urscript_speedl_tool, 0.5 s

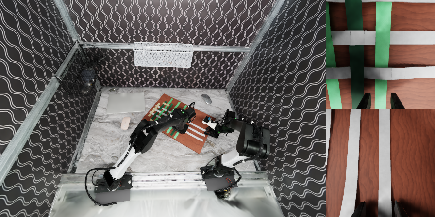R 350 859 450, -49 82 29, 53 2 85, 34. L 150 848 446, 10 98 17, 85 0 -52, 24. Camera 885, 4 80 60, 100 -4 0

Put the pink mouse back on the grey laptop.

speedl(in_tool([0.047, 0.003, -0.065, -0.01, 0.01, 0.00]), a=5) # right
rq_move(161) # right
speedl(in_tool([-0.047, -0.107, -0.060, 0.07, 0.12, -0.15]), a=5) # left
rq_move(191) # left
